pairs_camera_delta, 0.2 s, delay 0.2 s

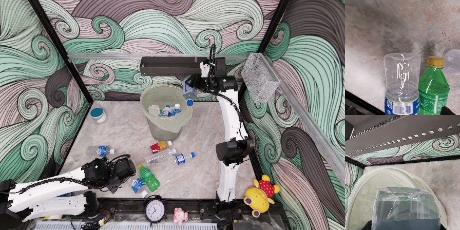R 98 -160 790, -53 -16 84, 81 22 55, 57. L -232 297 744, 5 34 94, 70 -68 21, 86. Camera 879, 0 -64 -76

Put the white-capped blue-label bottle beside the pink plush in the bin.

R: position x=-63 y=-5 z=+5 rotation rx=-1.5 ry=+0.6 rz=+7.3 grip=-7 | L: position x=+4 y=+9 z=+26 rotation rx=+0.0 ry=+0.6 rz=+0.3 grip=+1
